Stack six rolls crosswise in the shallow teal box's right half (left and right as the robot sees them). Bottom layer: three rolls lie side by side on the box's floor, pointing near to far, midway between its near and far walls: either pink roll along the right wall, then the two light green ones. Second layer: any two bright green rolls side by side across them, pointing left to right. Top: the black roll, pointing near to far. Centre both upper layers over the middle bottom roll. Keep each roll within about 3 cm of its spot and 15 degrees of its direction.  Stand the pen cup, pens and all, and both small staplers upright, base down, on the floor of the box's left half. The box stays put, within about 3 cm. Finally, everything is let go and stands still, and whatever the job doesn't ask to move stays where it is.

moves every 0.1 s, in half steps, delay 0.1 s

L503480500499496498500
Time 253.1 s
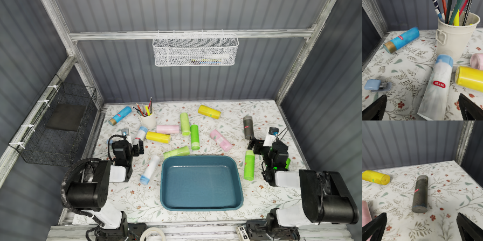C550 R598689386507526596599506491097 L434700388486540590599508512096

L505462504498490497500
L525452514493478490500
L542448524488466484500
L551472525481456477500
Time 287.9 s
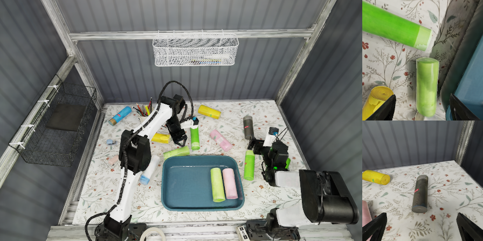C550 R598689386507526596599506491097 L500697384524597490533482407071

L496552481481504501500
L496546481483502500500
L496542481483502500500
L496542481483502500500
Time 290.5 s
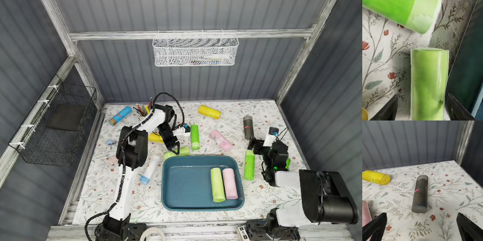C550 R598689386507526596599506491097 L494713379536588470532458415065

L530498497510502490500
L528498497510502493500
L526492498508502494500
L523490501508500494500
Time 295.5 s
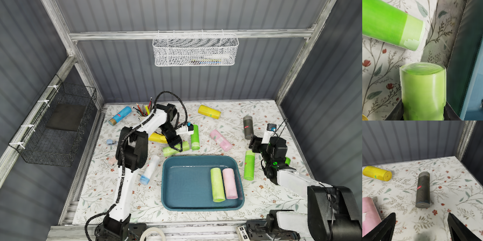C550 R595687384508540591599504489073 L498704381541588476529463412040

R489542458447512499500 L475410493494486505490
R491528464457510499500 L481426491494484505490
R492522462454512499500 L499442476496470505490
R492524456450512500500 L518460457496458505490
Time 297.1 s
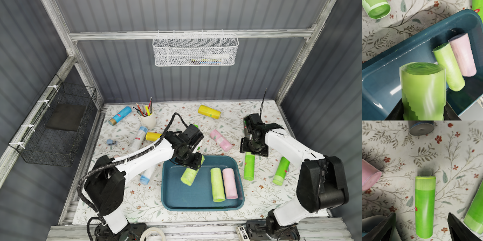C550 R585699369515597520596490475073 L519691345535593511588472461040

R494518458467504502500 L529556499512426506490
R497516465471504501500 L526566508513426508490
R499516468476504501500 L525578521512438506490
R500514473478502501500 L520586527510452507490
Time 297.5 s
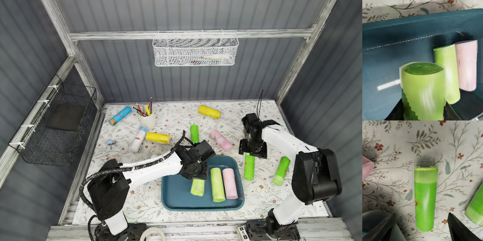C550 R584701366514599510596489475073 L523699340527594521596476487040

R501512474480502500500 L514580532509464506490
R501510477483502500500 L513566531511476504490
R502510479483502500500 L515554527511484502490
R503508478483502500500 L514548522511490502490
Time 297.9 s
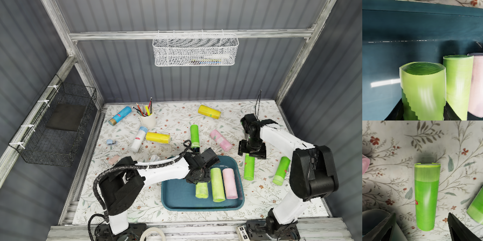C550 R583703366513599506596489475073 L525708341523594524597477498040

R503508478484502499500 L511546519511492504490
R503506478484502499500 L509540518509492506490
R505504479486502498500 L510534517509494506490
R505502479486502498500 L513530518509494506490
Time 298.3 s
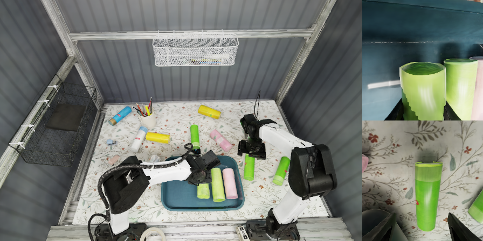C550 R583704366513599504596489475073 L526711341523594525597476499040

R505502479487502499500 L517528517509494506490
R505502479489502498500 L520526517508494507490
R504502482489502498500 L519520519508494504490
R505502486492502499500 L515512521510494503490
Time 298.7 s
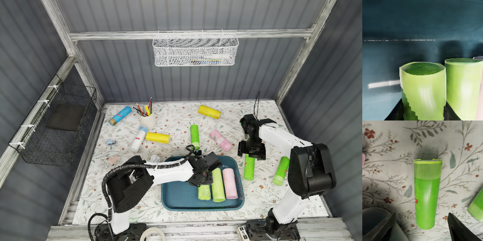C550 R583704364513599501596487475073 L528713341523594524597477499040

R504500492 L510512520510494503490
R502500496 L510512520509494506490
L510512520509494506490
L510512520509494506490
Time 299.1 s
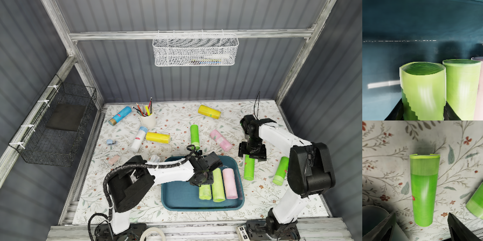C550 R584704363514599498596486475073 L528713342523594525597477499040

L503514515508494504490
L500510510505496504490
L500502507
L501500504
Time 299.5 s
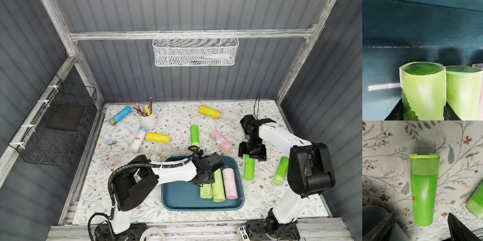C550 R584704363514599498596486475073 L529714343520594528598479501040

hold
hold
hold
hold
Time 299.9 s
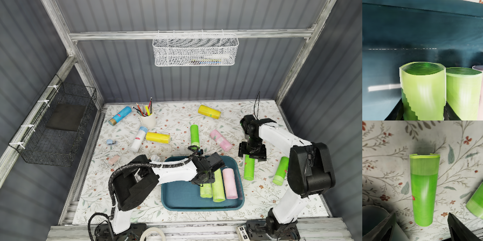C550 R584704363514599498596486475073 L529714344520594529598479501040

hold
R504524499 L499502498499500498522
R511550494503502500500 L496502498499500498522
R514574492 L496502498499500498515
R516584491 L493502498
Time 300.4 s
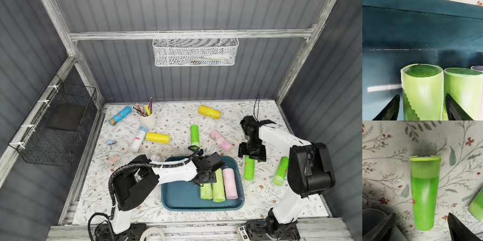C550 R585709362513599498596486474073 L529714344520593529598478501060

R510572500 L488482497
R506560505 L482462496
R505536506 L474434495498498501500
R504522505 L470406497500496500500
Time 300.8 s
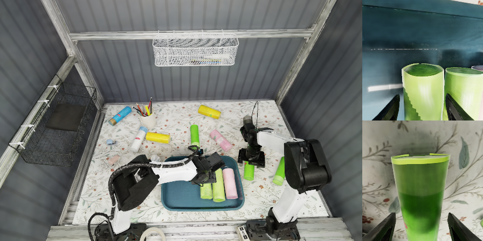C550 R586718361513599498595487472073 L528712343519594529598480501060

R503512500 L472402499500494500500
R504510495 L447416502500486503500
R504510492 L419438505496480508500
R504510489 L397448509497474512500
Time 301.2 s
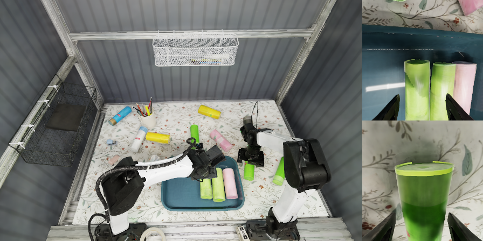C550 R586718363513599500595487472073 L526698344521593531597477504060

R503508490 L414462508497478510500
R502506493497498500460 L412474505498478511500
R500502497499500498460 L405484506498478511500
R502502499499500498469 L387488509497474512500
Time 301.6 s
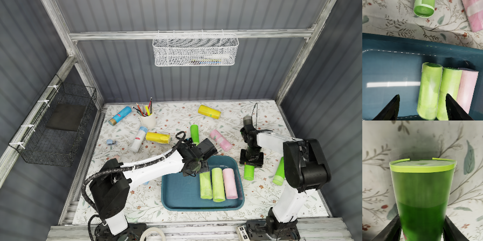C550 R586719362513599499596487474041 L516693347515593533597479514060

R502500499499500498482 L405488506497478510500
R502498499499500498483 L408490506499478508534
R500496500499500498483 L405496506497478510534
R500494500499500498483 L389498507496476511517
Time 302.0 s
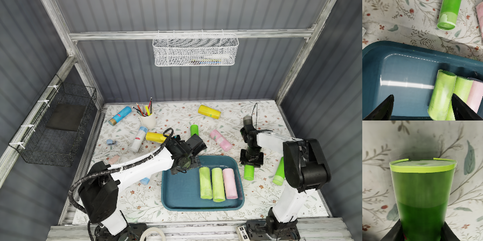C550 R586719362513599499596487474040 L504691350509594534595481525093

R500494500 L408496506497480510500
R500494500 L410498502499482508500
R500494500 L406500500497480510500
R500494500 L392502502496476511500
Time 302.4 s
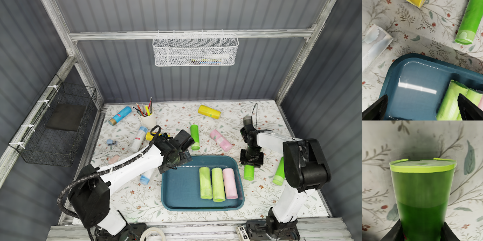C550 R586719362513599499596487474040 L491690353503594535592483537094

R500494500 L411500501497482510500
R500480500 L414502498497484510500
R501468502 L409504498496484511500
R501456504 L394504501496480511500
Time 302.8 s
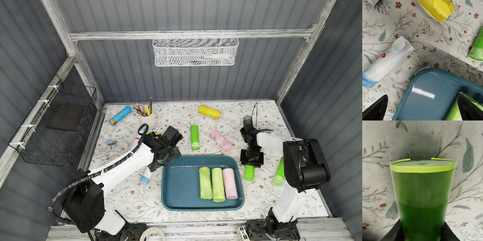C550 R586718361514599497596486474040 L479690356497594535587485547094

R501460504 L413504497494484509500
R500450503506496501490 L415504493494486509500
R500440503506492501490 L412506495494486509500
R500430503507490502490 L396508497494480509500
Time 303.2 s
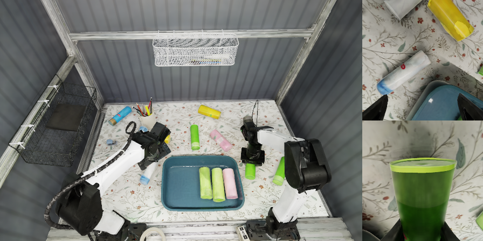C550 R586714361514599495596485475040 L467690359491594534581487557094

R499440506507490502490 L417506492494486509500
R497448500506482501490 L421506491494488509500
R495454496504474502490 L418506493493486508500
R493452498505468504490 L402508495493482508500
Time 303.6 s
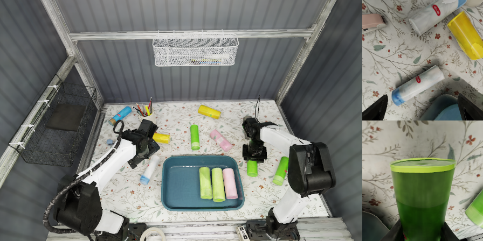C550 R586707361514599497597486481040 L455690361486594532575490565094

R491456502507474502490 L422508493493486508500
R484452502508468504490 L428512493493488508500
R477450499506462505490 L424516494493486508500
R479450498506464505490 L425516496492486506500
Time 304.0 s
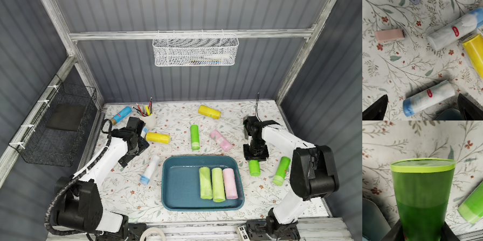C550 R585703360513599498599487495040 L443690363480594529568492572094

R472446496506458505490 L423524497492484506500
R467444492506454505490 L430526499492486506500
R456446488506446508490 L431528501494486505500
R452448486504444509490 L436528500495486506500
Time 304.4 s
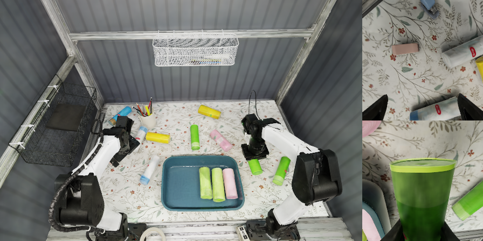C550 R581697359512599501598487515040 L431693364476594525560495580094

R448454484504444509490 L446524500496488505500
R444460482504444509490 L452522498496490505500
R440468479503444510490 L462526496495492504500
R440470479503444510490 L468528494495494504500
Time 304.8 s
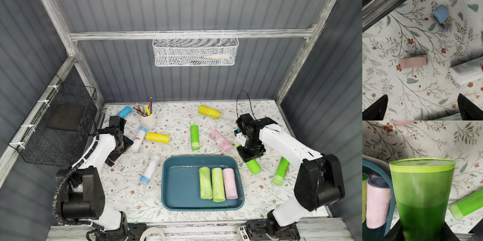C550 R574693356510599503590489541040 L424696366473594523555495583094

R439474481503444510490 L477528492494496502500
R437478482504444512490 L478530491494496502500
R436480480504446512490 L481530487492496503500
R436480480504446512490 L482530486492496503500
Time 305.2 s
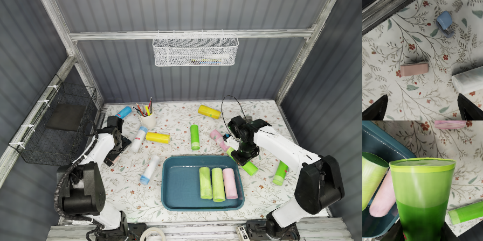C550 R566692352508600503576492565040 L421698368472593522553496585094

R436480480504446512490 L483526483492496503500
R436480480502446513490 L483526483494496502500
R436480480502446513490 L483526483494496502500
R436482480501444512490 L483526483494496502500
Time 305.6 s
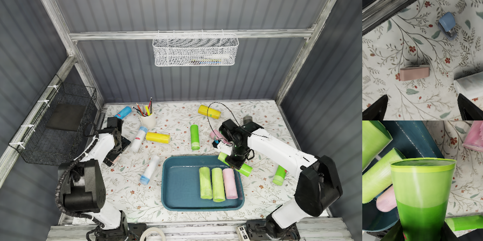C550 R558691349505600504556494582040 L420701368471593522552496585094

R436486477498444511490 L483526483492496503500
R436488477498444511490 L483526483491496502500
R436496477497444510490 L486522481493496500500
R438504476496444508490 L489518481493496500500
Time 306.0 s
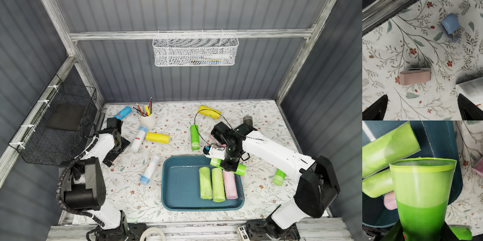C550 R550690346502600504532495595040 L419703369471593521551497586094

R447518482493444508490 L491514482494498502500
R456532488494446509490 L493514480494498502500
R466542495497458510490 L493514480493498500500
R475548496500470510490 L493514478493498500500
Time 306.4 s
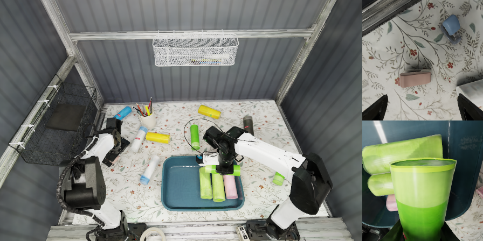C550 R545694343502600501508499600040 L419703369470593521550497586094

R479548495500480510490 L493512480493498500500
R479540498500486510490 L497508485
R477532499500490510490 L498502491
R477526499500492510490 L501500494
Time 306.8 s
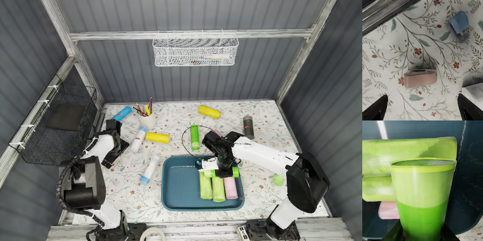C550 R545701343503600501501499600040 L418704367470593519550498587094

R480524497500494510490 L499500496
R482524496500494510490
R484524495499496508490
R484524495499496508490
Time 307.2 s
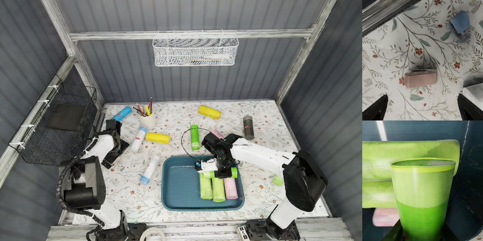C550 R544704343502600502500498600040 L418704367470594518550499587094

R484518495499496508490
R485512493499496508490
R485508493499496508490
R485506493499496508490
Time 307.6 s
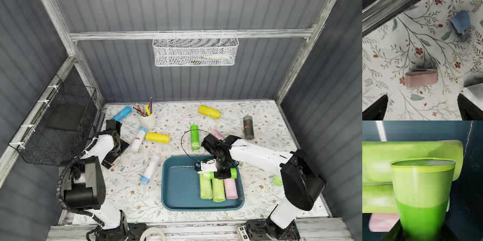C550 R544705344502600502500498600040 L418704367470594518550499587094

R487506492498496507490
R487506492498496507490
R488504491498498507490
R491502494
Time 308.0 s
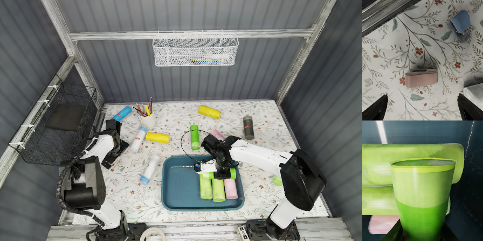C550 R543706343500600501499499600040 L418704366470594518550499587094

R493500498
hold
hold
hold
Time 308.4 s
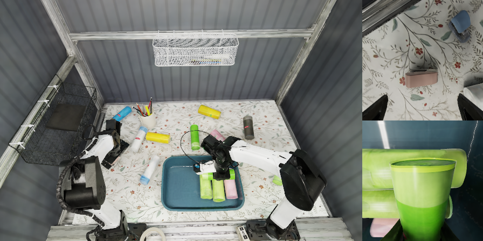C550 R542706343498600501499499600040 L418704366470594518550499587094

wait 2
L497522502502498499500
L492538503500494500500
L488552501500494500500
L492542503
L492532506
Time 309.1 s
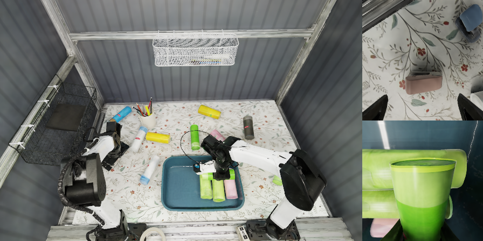C550 R542706342498600501499499600040 L416710365470594515548501588094

L492524513506498501500
L491528512
L493528508
L494526505
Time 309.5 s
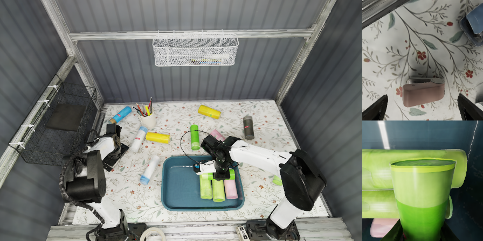C550 R542706342498600501499499600040 L415713367469594517547500588094

L495524506
L495524506
L496524505
L498518501
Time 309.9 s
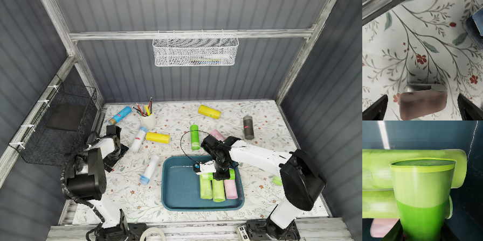C550 R542706342498600501499499600040 L414716368469594517547500588094

L500512500
L500508500
L501506502
L502506499
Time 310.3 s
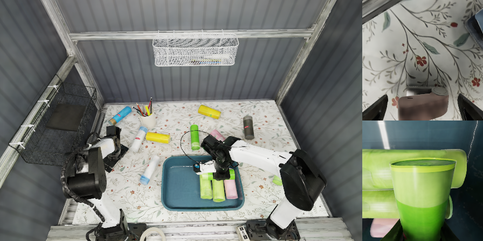C550 R542706342498600501499499600040 L414717368469593517547499588094

L502506499
L502506499
L503504500
hold
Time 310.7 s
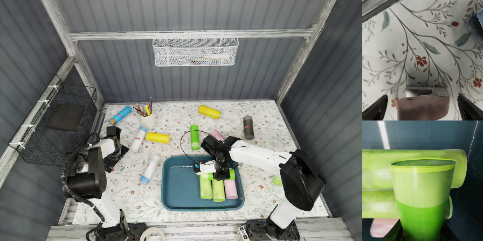C550 R542706342498600501499499600040 L414718368469593517547499588094

hold
hold
L502500499500500500460
L502500499500500500460
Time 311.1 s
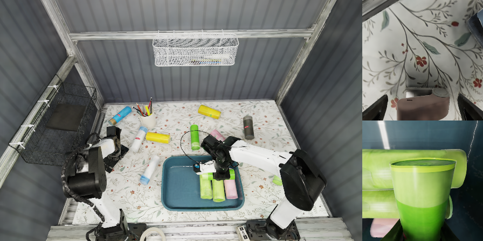C550 R542706343498600501499499600040 L414718368469593517547499588075

L502500499500500500475
L502500499500500500488
L502500499500500500489
L502500499500500500489
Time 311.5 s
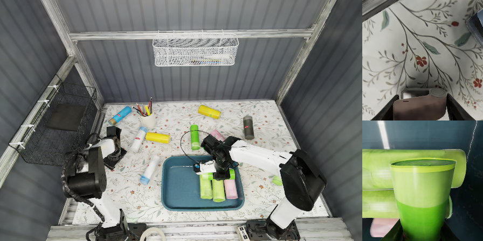C550 R542706343498600501499499600040 L414718368469593517547499588062

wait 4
R502500499500500500521 L500476500
R502500499500500500521 L500454500
R502500499500500500516 L503424500
L506396505504502499490
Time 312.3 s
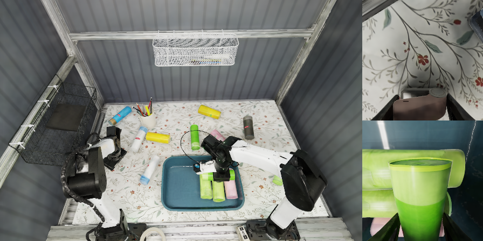C550 R542706343498600501499499600060 L414716366470594514547502588062

L506390511507504500490
R502490499 L527398503506506501490
R500476500 L547412493500508500490
R500462500 L562416487499510498490
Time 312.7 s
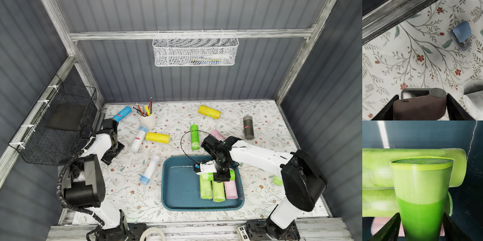C550 R543706342499600500499500600060 L417702367470594518550499587062

R496462505 L542432489
R495452506 L546438488503504500490
R498446504501504502500 L559444486503504500490
R501436504500508500500 L577442486504508502490
